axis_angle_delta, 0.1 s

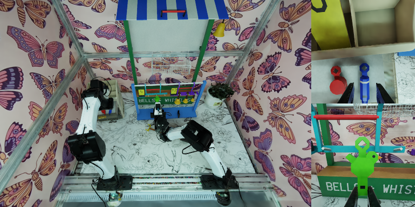R 457 51 183, 99 5 12, 5 -100 1, 11. L 403 368 236, 42 2 -91, 6 -100 0, 29. Camera -115 62 903, 63 0 -78, -1 -100 -1

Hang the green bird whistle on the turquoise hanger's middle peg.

right position: 0.2 0.1 -0.3; rotation: 0.61 -0.45 0.65 0.9; gripper: 0.5
left position: -0.1 -0.1 0.1; rotation: -0.83 0.54 -0.14 0.1; gripper: 2.9
